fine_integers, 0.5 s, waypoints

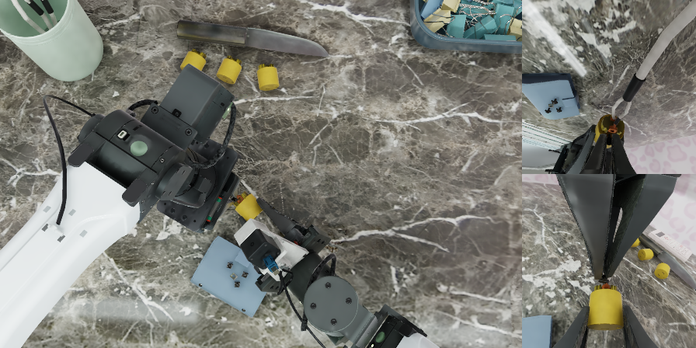R 278 -5 89, 73 60 -34, 68 -69 24, 31. L 302 32 112, -8 -37 -93, 88 -46 11, 8. Camera 225 4 768, 16 -2 -99, -1 -100 2
27825,-471,8912,-21252,-10888,-16421,3074,30199,3181,11161,24417,14408,-3783,773

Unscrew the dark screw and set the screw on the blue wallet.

27945,-1151,9097,-20098,-11423,-14137,0,27449,7168,13413,27767,10350,-2424,112
